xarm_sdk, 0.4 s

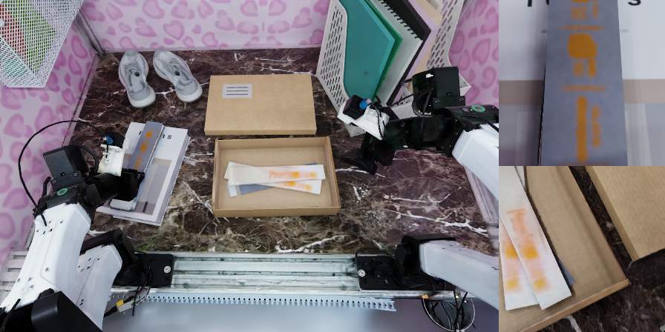R 249 -189 162, 37 60 -71, 91 -39 13, 89. L 218 325 68, 67 -13 -74, -18 -98 1, 44. Camera -119 1 713, 49 5 -87, 2 -100 -4
right.set_servo_cartesian([249.3, -189.2, 162.5, 169.4, -43.5, 73.9])
right.set_gripper_position(846)
left.set_servo_cartesian([218.0, 325.3, 67.6, 179.5, -42.7, -10.3])
left.set_gripper_position(420)

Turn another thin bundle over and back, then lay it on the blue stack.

right.set_servo_cartesian([249.3, -189.1, 162.3, 169.4, -43.5, 73.9])
right.set_gripper_position(847)
left.set_servo_cartesian([217.0, 326.4, 66.4, 179.7, -42.6, -10.3])
left.set_gripper_position(646)
